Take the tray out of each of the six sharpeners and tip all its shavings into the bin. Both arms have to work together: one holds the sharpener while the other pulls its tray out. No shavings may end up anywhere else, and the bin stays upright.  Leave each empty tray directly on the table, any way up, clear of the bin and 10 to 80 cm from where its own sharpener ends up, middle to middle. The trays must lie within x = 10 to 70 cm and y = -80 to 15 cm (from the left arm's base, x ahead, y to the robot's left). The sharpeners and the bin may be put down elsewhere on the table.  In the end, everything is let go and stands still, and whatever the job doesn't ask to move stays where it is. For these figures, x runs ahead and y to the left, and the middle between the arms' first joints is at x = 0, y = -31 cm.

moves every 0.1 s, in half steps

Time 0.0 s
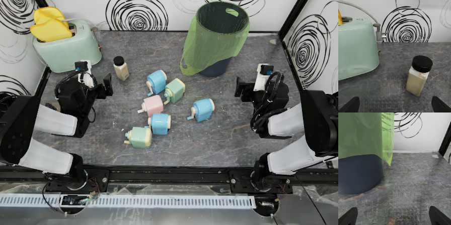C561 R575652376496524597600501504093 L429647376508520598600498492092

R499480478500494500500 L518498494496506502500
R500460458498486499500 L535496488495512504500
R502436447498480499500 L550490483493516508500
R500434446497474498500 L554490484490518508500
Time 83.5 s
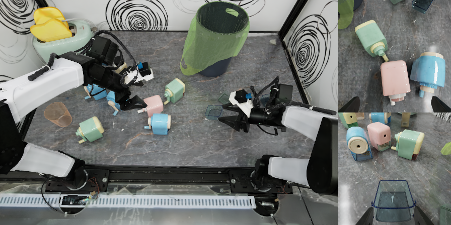C561 R543657339416544532536501593053 L475643349565575510519498402092

hold
R502514501 L503518502499500502477
R502526501 L507534504499502502477
R501536503 L510548506499502502487
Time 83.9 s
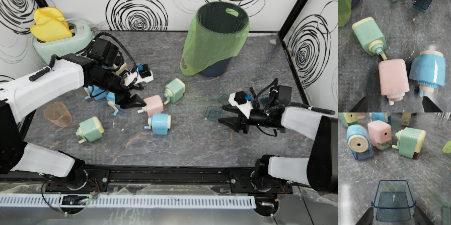C561 R543660338416544531536502593053 L474646348565576509518496402070

R501538505 L516556512
R501536510 L519558514
R503536514507500500500 L518554516
R503532514507500500500 L516546519
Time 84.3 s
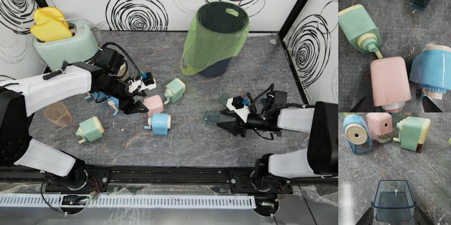C561 R543666338416544530536504593053 L476654348564576507516495401070

R503528514507500500500 L515540521
R503522511508500498500 L515534521
R505520508505502496500 L512524519
R506522506501502494500 L508522517
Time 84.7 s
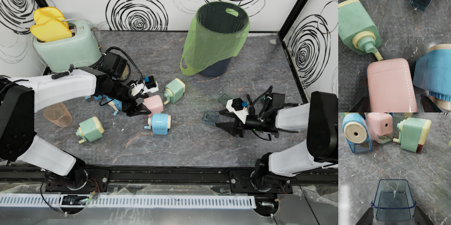C561 R542667339414541531534501594053 L478658349565576508516497401070

R506526506500504493500 L508522514
R507530504498504492500 L507528511
R507534504496504491500 L507532511
R508536502495506490500 L507530511
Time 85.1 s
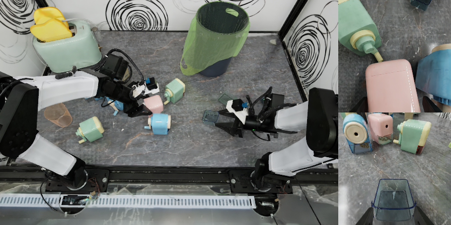C561 R542668339413538531534500594053 L479661349565575508516497401070

R510536503495506490500 L506524513
R511534502493506489500 L504518512
R511534502492506486500 L503514511
R512532500492506486500 L502512508
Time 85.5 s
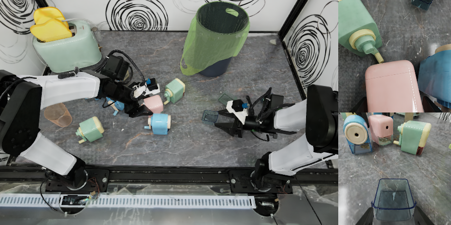C561 R541668339412537531533499594053 L479662349565575509516498401070

R512532500492508486500 L500514507
R513532501490508485519 L501512505499498502471
R510530499492506486519 L500508504499500502471
R508518502495504492512 L501502503500500500484
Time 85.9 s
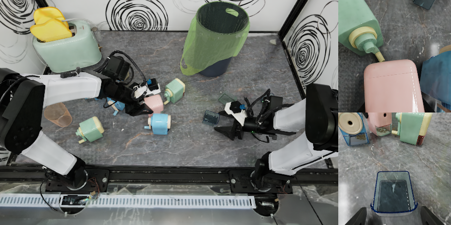C561 R543673339416544532536501593071 L479663350565576509517497401057

R502502504 L499502502500500500485
R498494503 L501502503500500500485
R498490503
R498490503
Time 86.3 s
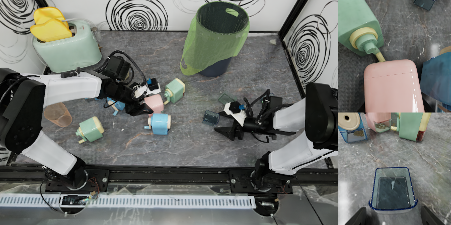C561 R543674339417545532537502593072 L479663350565575509517497402056

R498492503
R496492502
R496492502
R497492501
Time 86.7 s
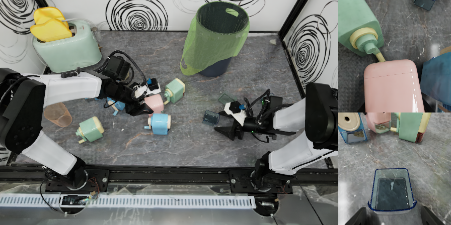C561 R543673339416544532536501593072 L480663350565575509517497402056

R497494501
R499496502
hold
hold
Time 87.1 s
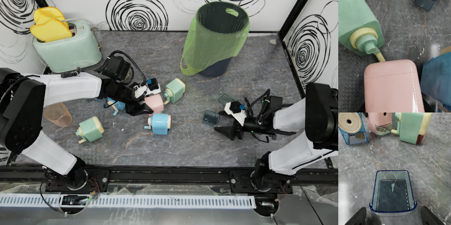C561 R543673339416543532536501593072 L480663350565575509517497402056

hold
hold
R503474499 L497472501501500494490
R505448499 L497444501502500485490
R496410507502498501521 L492398498502504478490
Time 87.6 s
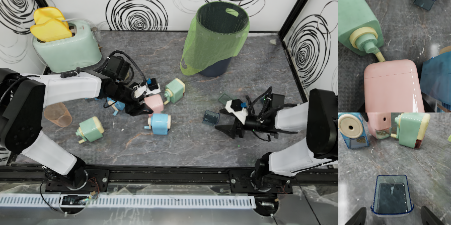C561 R543667340416543533536498593076 L479662350565575508518496402056

R484392511500496504521 L490352497503506472490
R457394514494492510511 L492312502505512468490
R461436502487494511500 L503346499508514472490
R452442510484494511500 L499356486501516475490
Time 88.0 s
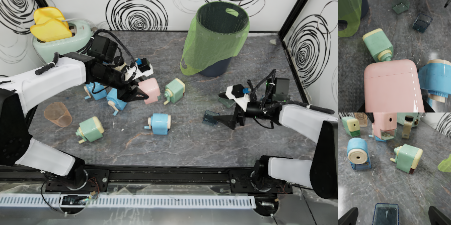C561 R538652343413539531532496595092 L477642354572569511517497402056

R446434523487494513500 L510384480497528477490
R430408542496492514500 L520380494497540477490
R435402549503494514500 L538396507506546475490
R445410548504498512500 L545426504504548479490
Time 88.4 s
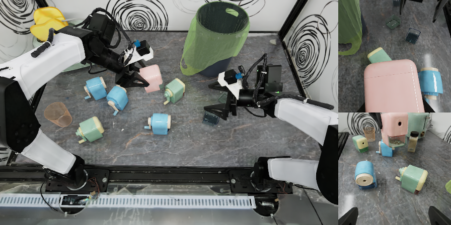C561 R527640346408533522524501597092 L479630358576565500503497400056

R453422546504500509500 L542448493502546480490
R454432542503502507500 L541444490502544480490
R456438541504504505500 L541436487505542480490
R461446537503506502500 L538432483505538477490
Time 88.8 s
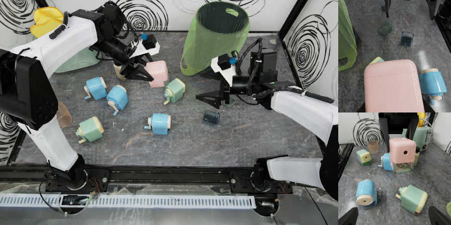C561 R519629349406528519520502598092 L484628362576564487485498401056

R468454537504508500500 L531434479504534479490
R478466533504508500500 L522444476500526481490
R481472531505508499500 L518448474499522483490
R485474528505510499500 L518448474497518482490
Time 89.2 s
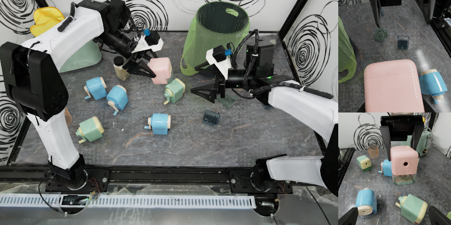C561 R515625351405527518520504598092 L487625362575563480474501404056

R486474527507508497500 L518446478497516482490
R487474525508508498500 L520446479497514482490
R487476525507508497500 L517448480497514482490
R488480523504508498500 L517450480497514482490
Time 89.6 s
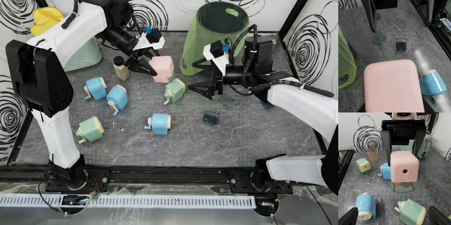C561 R513621352405527518520503598092 L488623363575562477469502405056

R488482523504508498500 L517450480497514482490
R491486523504508498500 L515452479496512484490
R493490519505508496500 L513454478496508484490
R498492520505508496500 L512456477496506484490
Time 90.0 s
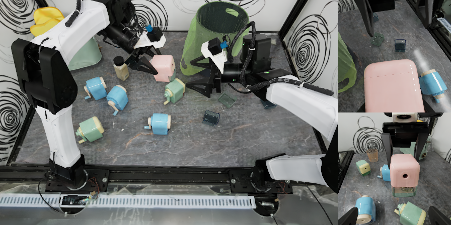C561 R511620353405527518520503598092 L489622363574562474465502406056

R499492518505508496500 L509456477495504485490
R500494519505508499500 L511456478495504485490
R499494518505508499500 L511456478496504484490
R498494515505506499500 L511460481496504484490
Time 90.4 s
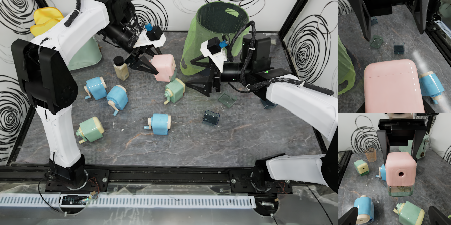C561 R511620354406528520522503598092 L490621362575560472464502407056

R499492513505504499500 L507468485498502487490
R499492509 L503474490501502491490
R500496504 L501480494
L499484497
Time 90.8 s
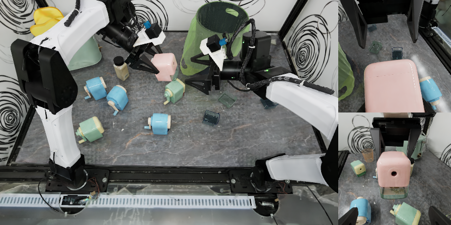C561 R511619356407528522524501597092 L490618360577556471463502407056

L499490497
L498494499
hold
R499502497
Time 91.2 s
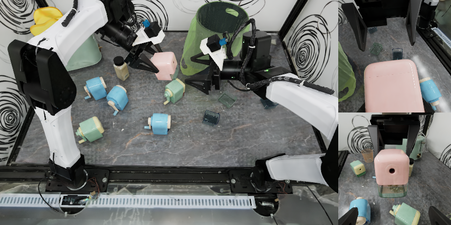C561 R511619356407527523524500597092 L490617360578556471463503407056

R499502497 L499504502
L499504502
L499504502
L499504502
L499504502
L499504502
L499504502
L499504502
L499504502
hold
L499504502
R485510502501502498495
R472516504503502495495
R464522509504504493494
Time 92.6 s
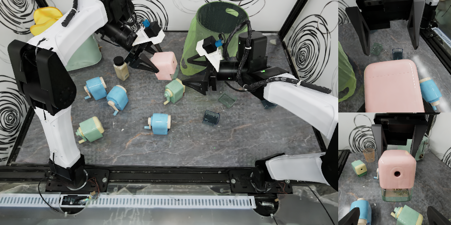C561 R508620355406528521521499598087 L490617360578556471463503407056

R480518514503508495494
R486512519504508498494
R489508519503508499494
R483510516500506500494
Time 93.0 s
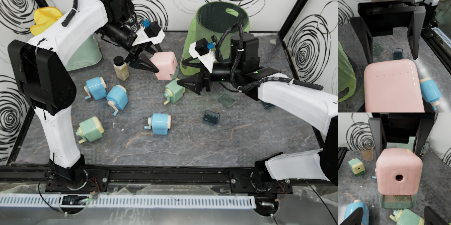C561 R504622356407530522522497598078 L490617360578556471463504407056

R485508514500506500494
R486504515502506501494
R486504515502506501494
R486504515502506501495
